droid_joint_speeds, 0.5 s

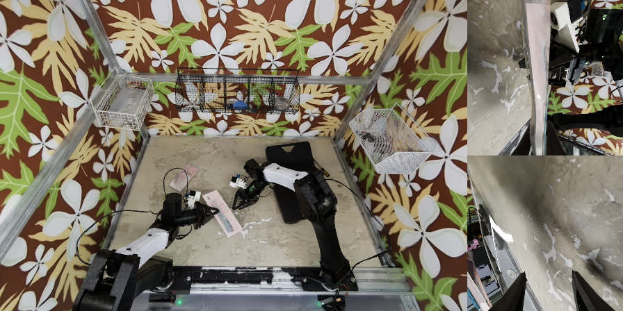R joints 34 128 92 -55 -48 -2, 272 33 44, -43 61 -67, 37 -55 -75, 49. L joints -11 66 13 20 54 -68, 221 123 109, 33 -89 -33, 21 -27 94, 13. Camera -103 56 882, 63 0 -78, 1 -100 1

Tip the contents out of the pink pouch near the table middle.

[-0.16, 0.00, 0.27, -0.52, 0.01, -0.29, 0.46, 0.00, 0.00, 0.00, 0.00, 0.00, 0.00, 1.00]
